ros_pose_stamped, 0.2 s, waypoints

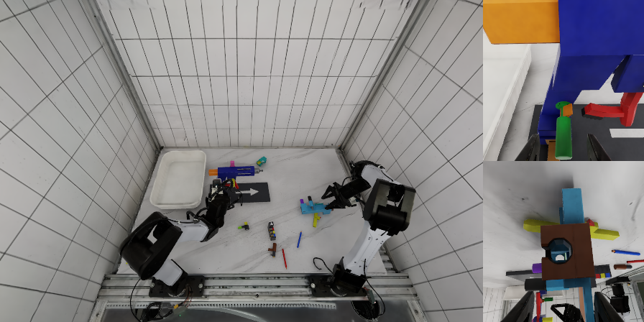R 314 -327 90, -7 61 -79, -100 -1 8, 50. L 359 162 117, 94 5 -35, 5 -100 -1, 35. Camera -120 61 893, 65 0 -76, 0 -100 0
right_pose: {position: {x: 0.3138, y: -0.3272, z: 0.0897}, orientation: {x: -0.662, y: 0.676, z: 0.256, w: 0.200}}
right_gripper: {position: 0.0497}
left_pose: {position: {x: 0.3586, y: 0.1624, z: 0.1165}, orientation: {x: -0.820, y: -0.016, z: -0.571, w: 0.018}}
left_gripper: {position: 0.0352}

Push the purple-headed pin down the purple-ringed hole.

right_pose: {position: {x: 0.3145, y: -0.3206, z: 0.0693}, orientation: {x: -0.680, y: 0.669, z: 0.211, w: 0.214}}
right_gripper: {position: 0.0505}
left_pose: {position: {x: 0.3586, y: 0.1624, z: 0.1168}, orientation: {x: -0.820, y: -0.017, z: -0.572, w: 0.018}}
